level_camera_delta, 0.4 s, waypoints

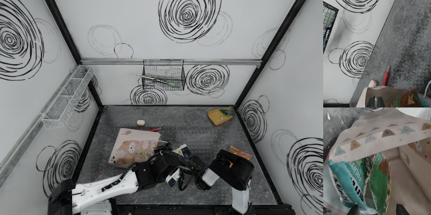R 24 796 315, -93 13 35, -9 -99 13, 40. L 36 639 332, 24 38 89, 42 79 -45, 4. Camera 892, 0 74 67, 100 -1 0

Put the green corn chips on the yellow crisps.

R478499514499504504499 L502499499500501498496
